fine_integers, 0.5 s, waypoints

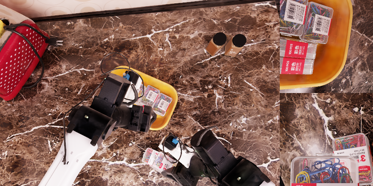R 192 -60 138, 5 67 -74, 73 -53 -43, 48. L 342 9 171, 10 -52 -85, -34 -82 46, 78. Camera 232 16 951, 22 -2 -98, -11 -99 -1
19249,-6011,13780,-22623,-9530,-4314,4848,34221,855,17080,25703,-4195,2520,7799

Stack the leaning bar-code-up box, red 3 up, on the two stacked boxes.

18732,-7148,11852,-23836,-12757,-5690,3763,34723,1687,14185,28704,-6745,1614,8222
